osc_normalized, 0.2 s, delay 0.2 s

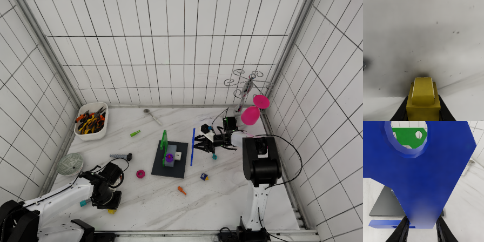R 406 -131 104, 13 93 -34, 99 -14 0, 37. L 141 238 21, -1 0 -100, -7 -100 0, 30. Camera -126 -65 893, 65 0 -76, 0 -100 -1

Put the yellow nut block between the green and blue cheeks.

[0.000, 0.000, 0.000, 0.000, 0.000, 0.000, 1.00, 0.009, -0.001, 0.154, -0.004, -0.011, 0.000, 1.00]
